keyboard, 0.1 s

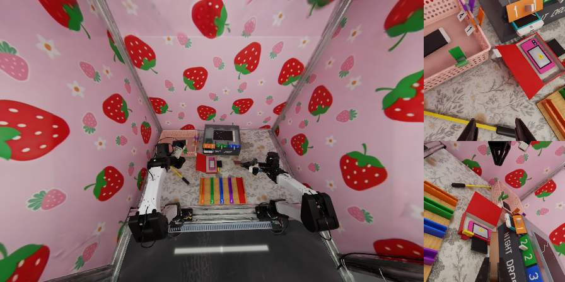R 202 705 373, -97 16 20, 5 -66 75, 9. L -199 686 404, 30 77 56, 88 0 -48, 40. Camera 893, 0 77 63, 100 0 0

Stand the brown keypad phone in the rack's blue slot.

R> a1 r1 s7 k6 e1 l1 x9
